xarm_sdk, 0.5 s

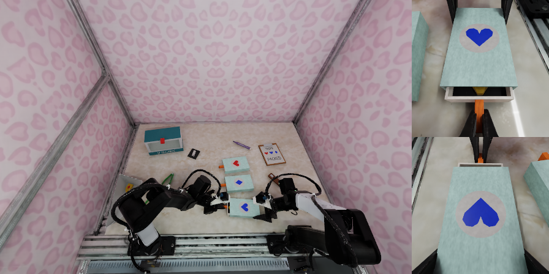R 148 -172 26, 5 78 -62, 100 -8 -2, 80. L 159 -15 22, -9 -79 -60, -100 8 4, 8. Camera -112 66 893, 64 0 -77, -1 -100 0
right.set_servo_cartesian([147.7, -172.2, 26.1, -178.3, -51.8, 84.3])
right.set_gripper_position(737)
left.set_servo_cartesian([159.4, -15.4, 22.3, 176.4, -52.8, -91.7])
left.set_gripper_position(78)

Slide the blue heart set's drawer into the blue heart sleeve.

right.set_servo_cartesian([148.2, -172.2, 26.0, -178.4, -51.8, 84.3])
right.set_gripper_position(357)
left.set_servo_cartesian([162.0, -27.8, 24.3, 179.8, -51.7, -93.8])
left.set_gripper_position(0)
